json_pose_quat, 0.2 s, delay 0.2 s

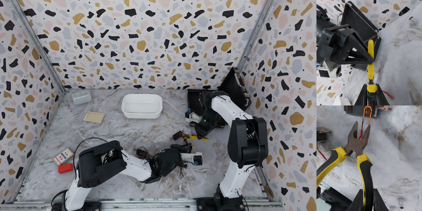R 296 -254 111, -15 12 -98, 64 -74 -19, 14. L 237 -190 120, 66 -73 -21, -55 -27 -79, 14. Camera -145 -12 855, 66 -4 -75, -3 -100 3
{"right": {"position": [0.296, -0.254, 0.111], "rotation": [0.084, -0.932, -0.350, 0.051], "gripper": 0.014}, "left": {"position": [0.237, -0.190, 0.120], "rotation": [0.032, -0.489, 0.603, -0.630], "gripper": 0.014}}

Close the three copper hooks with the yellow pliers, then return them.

{"right": {"position": [0.301, -0.253, 0.101], "rotation": [0.083, -0.924, -0.369, 0.050], "gripper": 0.000}, "left": {"position": [0.239, -0.189, 0.107], "rotation": [0.035, -0.492, 0.594, -0.636], "gripper": 0.000}}
